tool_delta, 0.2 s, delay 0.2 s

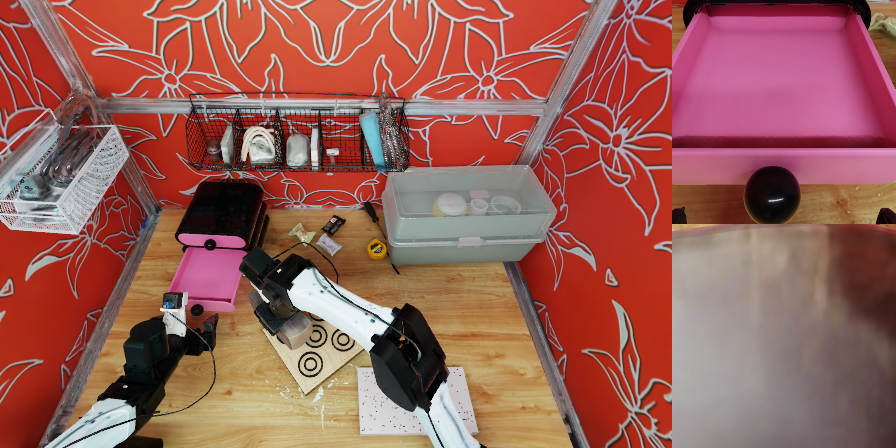R -131 763 380, -17 97 19, 72 -1 69, 65. L -340 772 380, 6 46 89, 100 0 -7, 92. Camera 877, 0 75 66, 100 1 0

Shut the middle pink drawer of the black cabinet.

R442515476505496482459 L500500500500500500501
